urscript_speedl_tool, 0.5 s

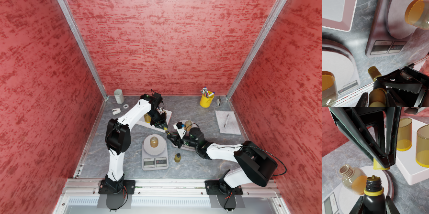R 58 747 391, -85 31 43, 51 30 80, 25. L 27 715 435, 51 83 -22, 86 -51 7, 20. Camera 872, 0 76 65, 100 0 0

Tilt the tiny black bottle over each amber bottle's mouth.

speedl(in_tool([-0.002, 0.001, 0.000, 0.00, -0.01, 0.00]), a=5) # right
rq_move(227) # right
speedl(in_tool([0.000, 0.001, 0.000, 0.00, -0.01, 0.00]), a=5) # left
rq_move(234) # left
